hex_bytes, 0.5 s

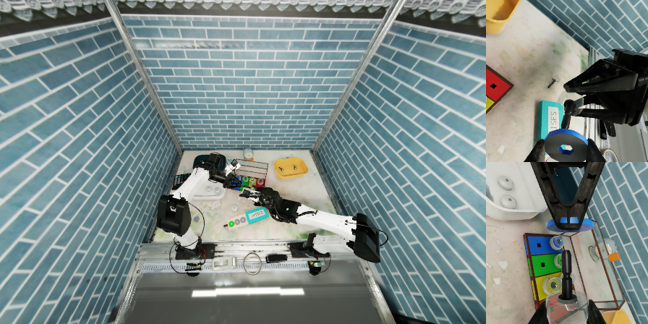R 60 687 371, -49 45 75, 36 -68 64, 31. L -11 661 388, 91 39 -13, 15 -61 -78, 33. Camera 891, 1 77 63, 100 -1 0

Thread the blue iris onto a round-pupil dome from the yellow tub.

7F97EC7FB8097FD7F4CAC8037FB7FA7FC8087FDC04
